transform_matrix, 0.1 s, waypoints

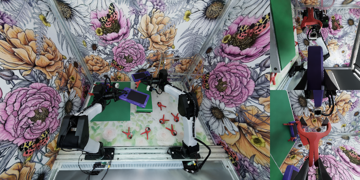R 493 -6 261, 3 100 -3, 6 3 100, 18. L 347 125 276, 19 -98 0, -1 0 100, 22. Camera -65 58 796, 65 -1 -76, -1 -100 0
right matrix: -0.998 0.055 0.032 0.493 0.034 0.028 0.999 -0.006 0.054 0.998 -0.029 0.261; gripper: 0.018
left matrix: 0.982 -0.005 0.188 0.347 0.188 -0.004 -0.982 0.125 0.006 1.000 -0.003 0.276; gripper: 0.022

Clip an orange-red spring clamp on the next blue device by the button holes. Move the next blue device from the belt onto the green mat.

right matrix: -0.999 -0.002 -0.035 0.486 -0.035 -0.001 0.999 0.004 -0.002 1.000 0.001 0.275; gripper: 0.000
left matrix: 0.981 -0.005 0.192 0.347 0.192 -0.006 -0.981 0.125 0.006 1.000 -0.004 0.276; gripper: 0.000
